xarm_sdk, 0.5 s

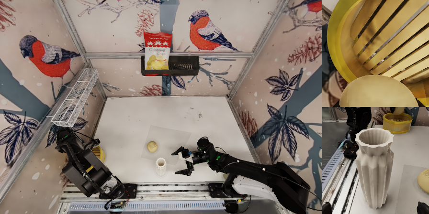R 112 -11 141, -11 94 -32, 99 12 -1, 90. L 175 544 103, 7 30 -95, -78 -58 -24, 68. Camera -111 71 887, 64 -1 -77, -1 -100 0
right.set_servo_cartesian([111.7, -11.5, 140.8, -177.7, -71.5, 94.5])
right.set_gripper_position(850)
left.set_servo_cartesian([174.5, 544.5, 103.0, -165.9, 11.0, -50.6])
left.set_gripper_position(642)

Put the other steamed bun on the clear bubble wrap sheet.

right.set_servo_cartesian([111.7, -11.5, 141.0, -177.6, -71.6, 94.6])
left.set_servo_cartesian([171.6, 538.9, 114.8, -162.4, 9.6, -50.6])
left.set_gripper_position(630)
